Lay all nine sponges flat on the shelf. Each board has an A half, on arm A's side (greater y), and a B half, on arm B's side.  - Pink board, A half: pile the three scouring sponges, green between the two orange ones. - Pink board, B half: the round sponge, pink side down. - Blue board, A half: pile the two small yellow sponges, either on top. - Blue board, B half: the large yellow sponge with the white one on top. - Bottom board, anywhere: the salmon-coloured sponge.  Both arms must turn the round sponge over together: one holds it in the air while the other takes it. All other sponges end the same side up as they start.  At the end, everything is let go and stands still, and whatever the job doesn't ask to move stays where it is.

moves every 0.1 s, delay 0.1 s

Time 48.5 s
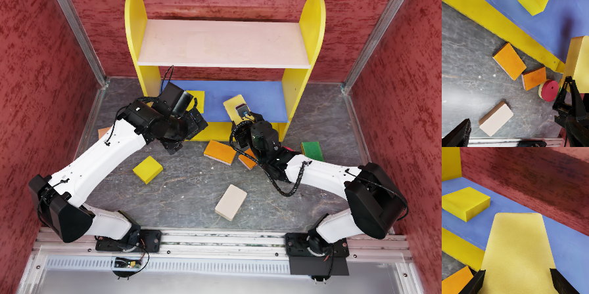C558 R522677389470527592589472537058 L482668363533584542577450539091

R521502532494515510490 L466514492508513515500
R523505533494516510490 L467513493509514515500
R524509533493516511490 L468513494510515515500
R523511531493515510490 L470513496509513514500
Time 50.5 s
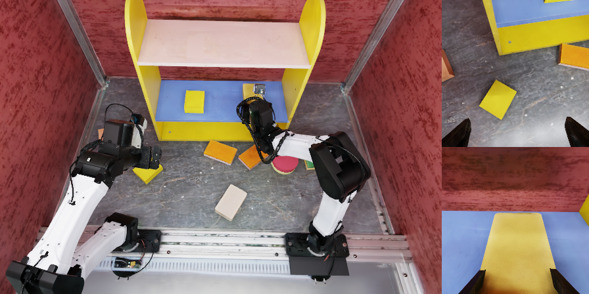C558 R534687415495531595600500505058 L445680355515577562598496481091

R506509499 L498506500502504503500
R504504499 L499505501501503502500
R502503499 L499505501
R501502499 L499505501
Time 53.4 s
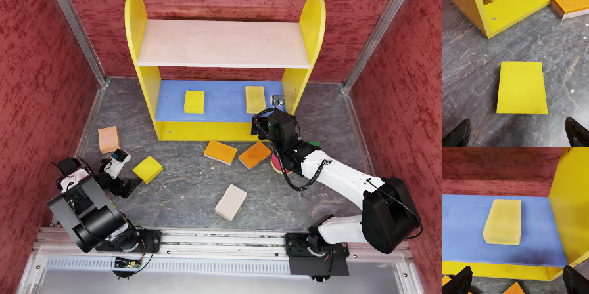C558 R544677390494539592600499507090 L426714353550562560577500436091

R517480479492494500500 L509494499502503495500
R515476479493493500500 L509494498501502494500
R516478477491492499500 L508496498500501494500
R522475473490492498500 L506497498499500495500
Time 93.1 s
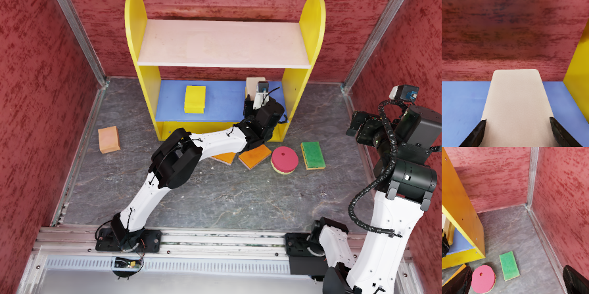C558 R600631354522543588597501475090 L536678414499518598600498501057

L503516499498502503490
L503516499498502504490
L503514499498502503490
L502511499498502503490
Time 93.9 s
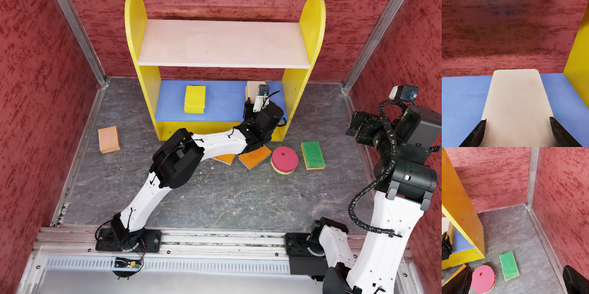C558 R600631354522543588597501475090 L536683414501520598600502498057

hold
R491509504498495499500 L500498500500500500535
R482518508496490498500 L500498500500500500535
R473525511495484498500 L500498500500500500522
R469524512496482496500 L500498500
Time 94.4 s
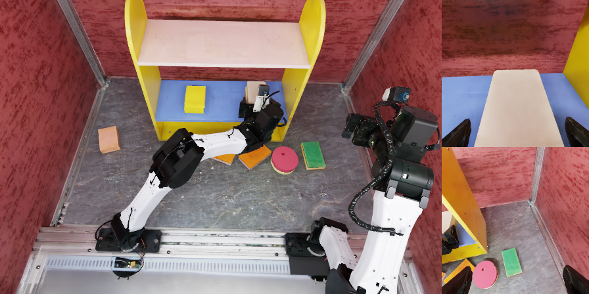C558 R597636355517547587598501481090 L537683414501520598600502498091

R473516511498484496500
R471515513499483496500 L500495488
R471515514500482496500 L500492477
R472516514499483497500 L499490472
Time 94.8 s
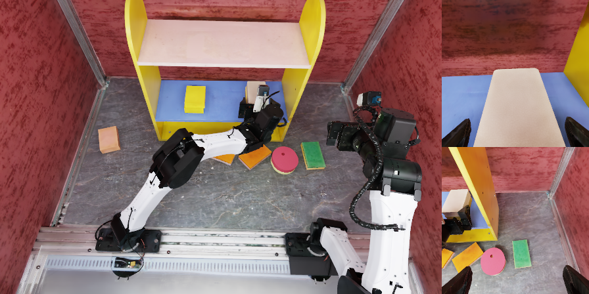C558 R588645358503554584600498497090 L536684413501521598600503498091

R469518515499482497500 L498473465502499497500
R467518516499481497500 L495458463504499494500
R467519515499482497500 L491453465504498493500
R467519515499482497500 L483450469503498494500
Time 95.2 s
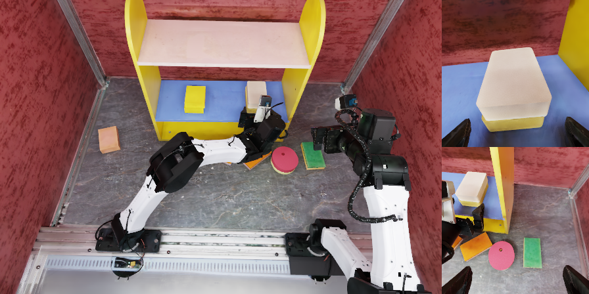C558 R579654361490559580599496515090 L537685403503523597600507495091

R466519514500482498500 L477451472501499495500
R466519514500481498500 L473455473500500497500
R465520513500481498500 L470454476500502497500
R464520513500481498500 L469455478500503497500
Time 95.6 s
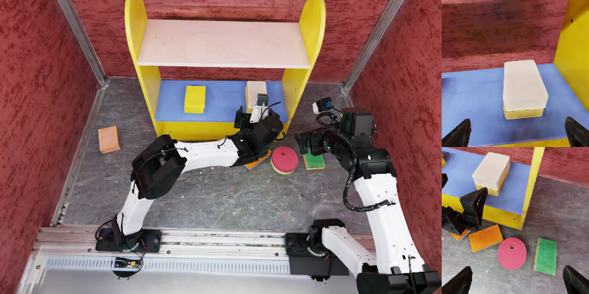C558 R570664365478565573595496532090 L531673395505522597600504494091

R462521512499481498500 L469457480499504498500
R472510509502486500500 L480467485499504498500
R472512509502486500500 L478469487498504499500
R469516508501484500500 L475472488498505500500
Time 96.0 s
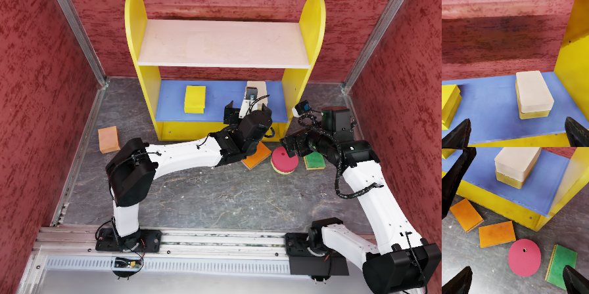C558 R561673367469569565588496546090 L524661390509522597600501490091

R463523509499482499500 L468470486497506501500
R470517507500485499500 L474471489499505500500
R471516507501486500500 L475468488500505500500
R468515507501485500500 L474471487499506501500
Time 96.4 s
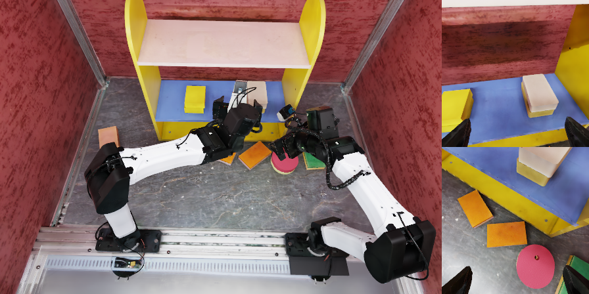C558 R553681369462573557581496558090 L516653387514523596599501486091

R463523507500482500500 L469473485498507502500
R469519505500485500500 L474475488499505501500
R470519504500485501500 L474473487500505500500
R467518505501484501500 L474475486499506501500
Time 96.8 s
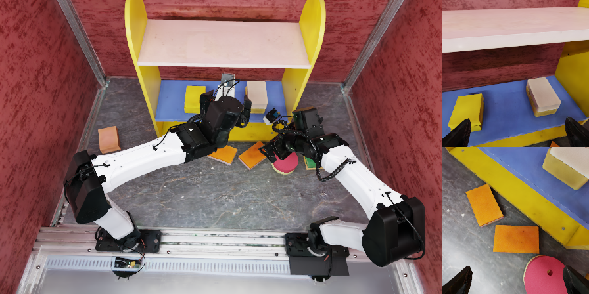C558 R545689371457575550573497568090 L508645384518523596598500481091

R461524505500482501500 L470475485499507502500
R468520503500485501500 L474477487499506501500
R469519503500485501500 L474476486500506500500
R467519504501484501500 L474478485500507501500
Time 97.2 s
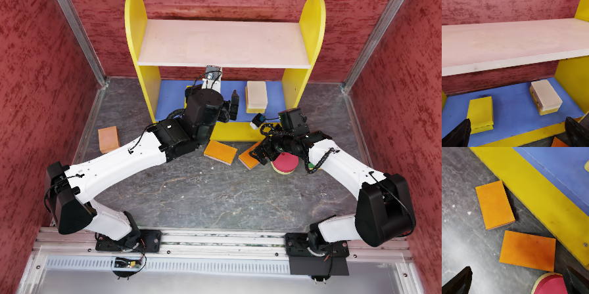C558 R537697372452577541564499577090 L500637381523524594597500477091

R462525504500482501500 L470475483500508501500
R467517504501485502500 L475477485500506500500
R467513508502485503500 L476476484501507500500
R465510513503484504500 L476475483501507500500
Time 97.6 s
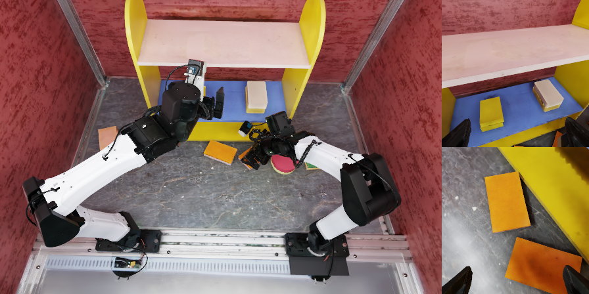C558 R529708372449580531553501585090 L491631378527524593596501472091

R460516517502482504500 L471470482502508499500
R466512512502484503500 L476469483503506498500
R476501506503489504500 L475464480504507497500
R484491502504492504500 L475464479504508498500
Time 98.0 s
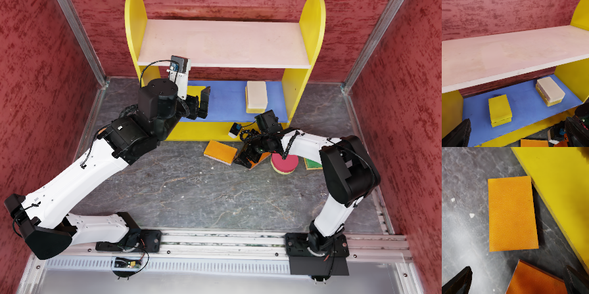C558 R522716376446580524543502590090 L483626375531524592594501467091

R487488502503494504500 L470464478504508498500
R488490501502495503500 L478469480504507498500
R489490501502496503500 L481469478504507498500
R489491500501496503500 L483473479503507498500
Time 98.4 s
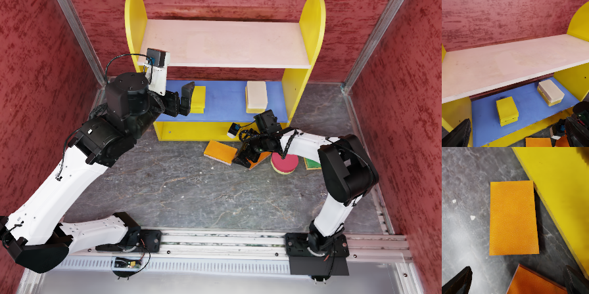C558 R521716377444579524541501591090 L474618371535522591593501464091

R491493500501497503500 L481474480503506499500
R495496500 L482474480504506498500
R498499499 L487476481504506498500
L491479483504506498500
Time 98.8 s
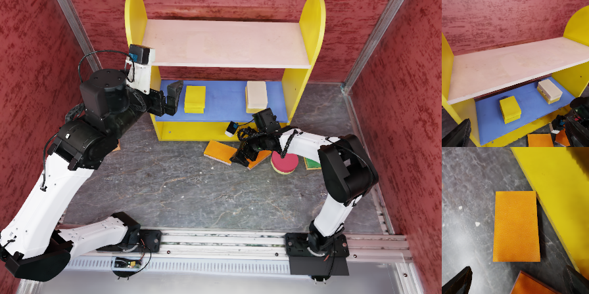C558 R519714377441578523538501593090 L467613368538521590592501461091

L494481485504505498500
L494482486504505498500
L494481486504504498500
L493479486505503498500
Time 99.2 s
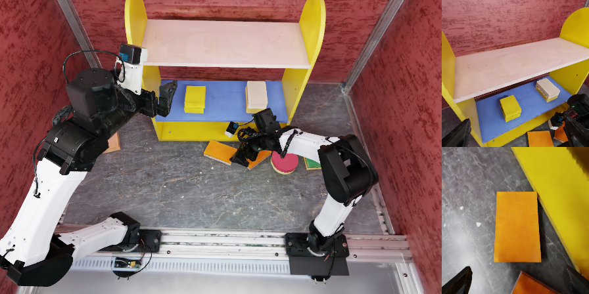C558 R518713377441578523538501593090 L465612366541521589591501458091

L494479486505503498500
L494480486505503498500
L495482488504502498500
L497484490504502498500
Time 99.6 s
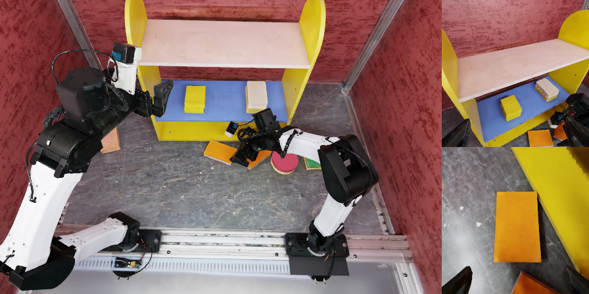C558 R518713377441578523538501593090 L463610364542520589590501457091

L498485491504502498500
L498485492504501498500
L499485492504501498500
L499485492505501498500
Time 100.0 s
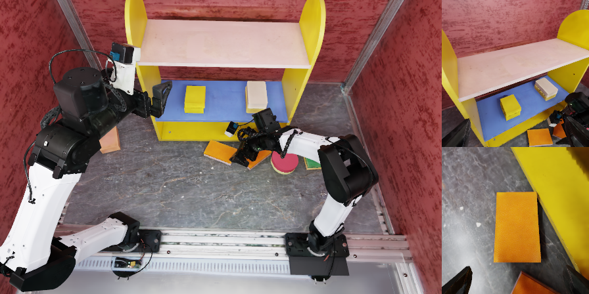C558 R518713377441577523538501593090 L463610363542521588590501456091

L499486494504501498500
L499491496503501498500
L501494499
L501498500
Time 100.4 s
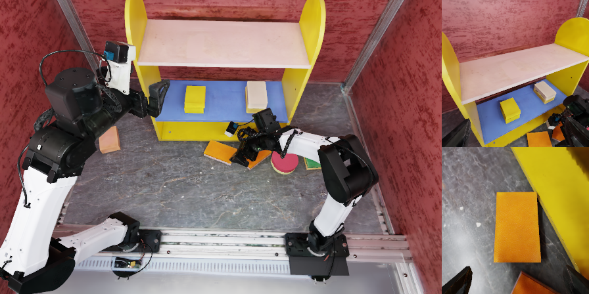C558 R518713377441577523538501593090 L462607362543518588590501456091

L501499501
L500499502
L500499502
hold
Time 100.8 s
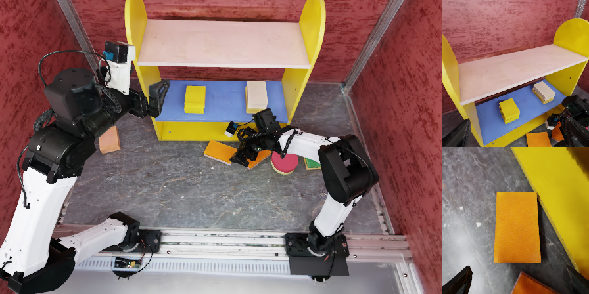C558 R518713377441577523538501593090 L463606361544517588589501455091

hold
hold
L500502501
L500502501
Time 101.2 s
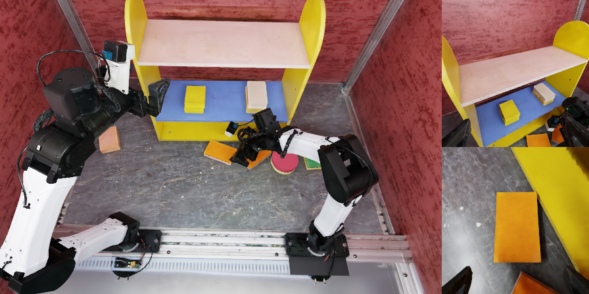C558 R518713377441577523538501593090 L463605361544516588589501455091

L500502501
R495512501500499499494 L500502501
R490521503500499499494
R491522502
R492523504
R493518506
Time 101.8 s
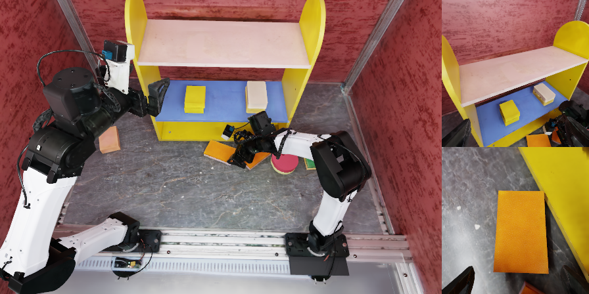C558 R516718377441578521535501594085 L463605361544516588589501455091

R494519506
R494518503
R496515503
R497512503
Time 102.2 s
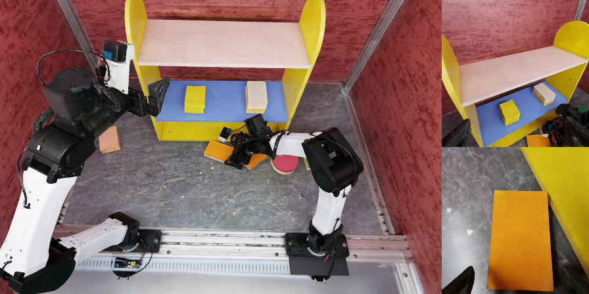C558 R513723378441578522535501594085 L463605361544516588589501455091

R499512502
R499512502
R499513501
R498514501
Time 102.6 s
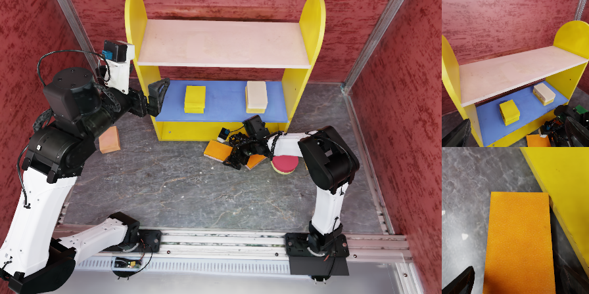C558 R512725379441577522536500593085 L463605361544516588589501455091

R499511501
R500508500
R501505501
R502504500
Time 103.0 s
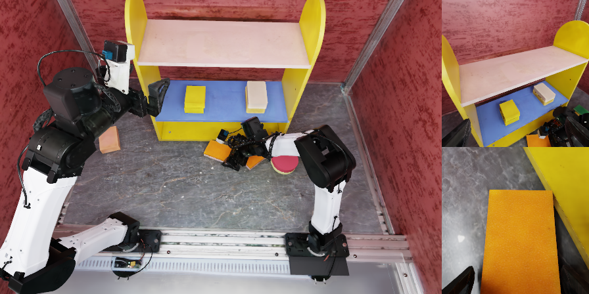C558 R511727379441577522536500593085 L463606362544516588589501455091

R502505500
R502505500
R502505499
R502504499
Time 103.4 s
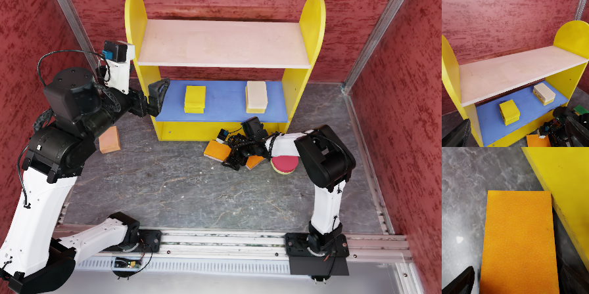C558 R511728380441577523536500593085 L463606362544516588589501455091

R501503499
R501502499
R501502499
R501501499
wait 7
R500500499500499500493 L502511500499504503500
R500500499500499500493 L504522500497508505500
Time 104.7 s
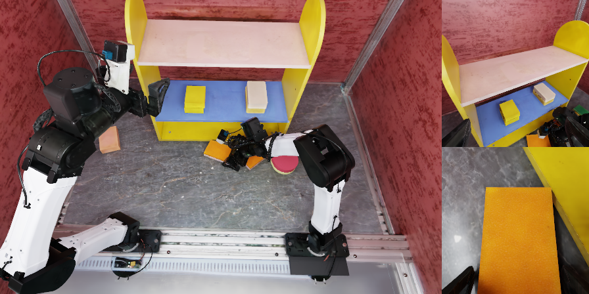C558 R511728379442578523537501593084 L463606362544516588589501455091

R500500499500499500486 L507535500496513507500
R500500499500499500486 L510538497496518508500
R500500499500499500486 L511528495498518507500
R500500499500499500486 L513525494500520506500
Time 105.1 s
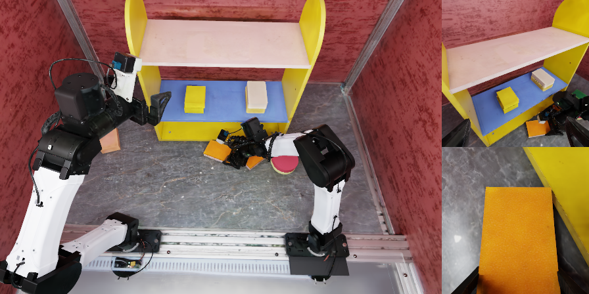C558 R511728379442578523537501593067 L462617363548525584587501450091

R500500499500499500486 L514529493500522506500
R499499499499500500486 L512527494500520506500
R499488498499499500486 L512527494500521506500
R499476497499499500493 L512529494501522506500
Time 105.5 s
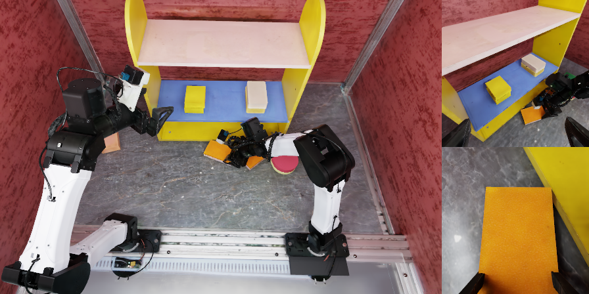C558 R511728379442578523536500593057 L463629363559533574578502437091

R499471498500499501493 L510530495500520505500
R493457495501496503493 L509533495499520505500
R488447492503492505490 L509533494500521504500
R484441491503490507490 L508536494499521504500
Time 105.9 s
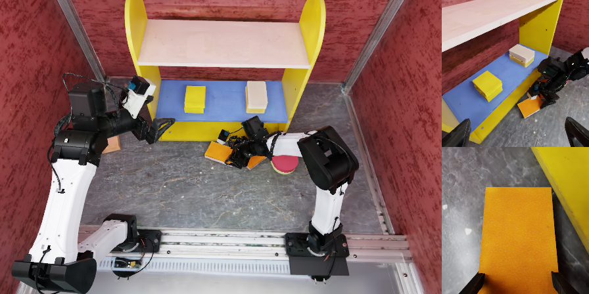C558 R512725377443580519535503594057 L464639363569538562565504424091

R480439489503485509490 L507535493499519503500
R479441488502481510490 L507528492500518502500
R482452489501483508490 L506519492501515501500
R481452486501481509490 L506521492500514501500
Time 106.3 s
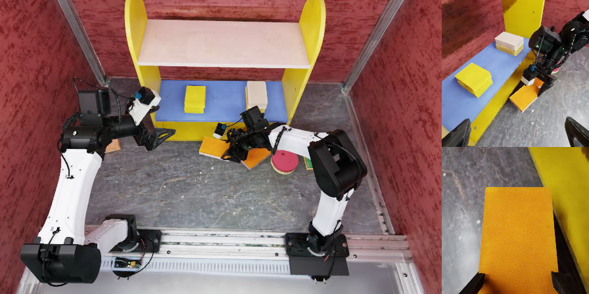C558 R507711375436575512522503597057 L465651363576542550553504415091

R479450484501478511490 L506525492499515501500
R483457487501482509490 L505521492499512500500
R481457486501481511490 L505523493498512500500
R482462483499480510490 L505523492499513499500
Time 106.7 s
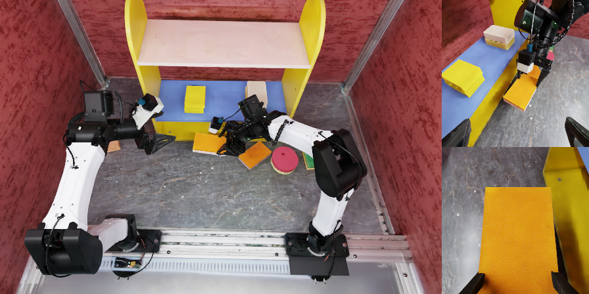C558 R502701373429570503507503600057 L465657363579544542545504411091

R484469485499483508490 L505518492498511499500
R484471486499483508490 L504519492498511498500
R487476485498484508490 L504516491498510498500
R487476486497485508490 L504516491498510498500
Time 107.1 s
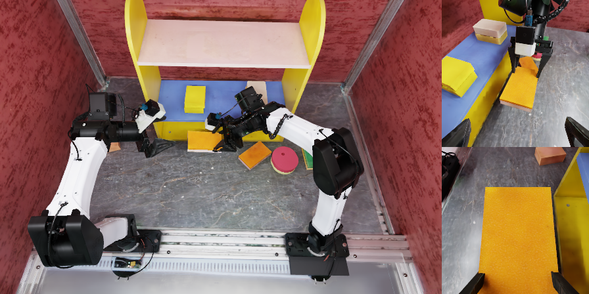C558 R497692371424564491489501599057 L465664363582545535537505407091

R489478487498487507490 L505515491497509498500
R492482489498491505490 L505513491498508498500
R496487491498494503490 L505511491497508497500
R497491494498496502490 L504511491497507497500
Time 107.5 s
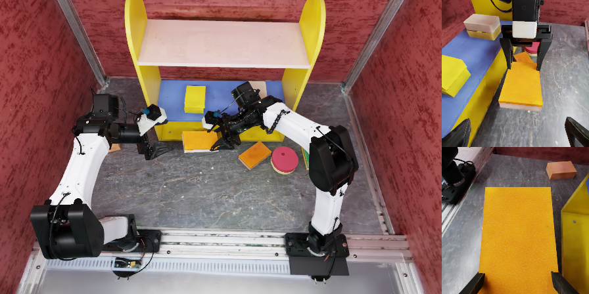C558 R494688369422560483478500598057 L465668363583546530531505405091

R498492496498497502490 L504510492497507497500
R497492497498498502490 L504510491497506497500
R498492497498499502490 L504509491496506496500
R498492498 L504508491496506496500
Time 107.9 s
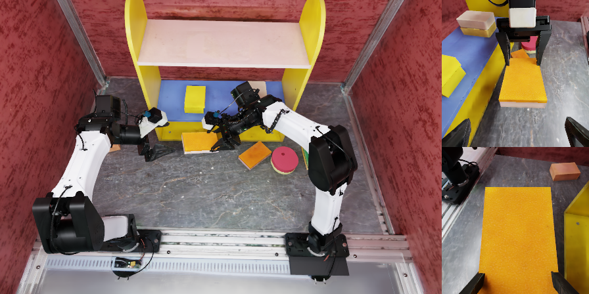C558 R494687368422560481476501597057 L465672363584547527527506404091

R499495498 L504505492496505496500
R499496499 L505502491496504496500
R499498499 L505500491497503496500
L505499492496503496500
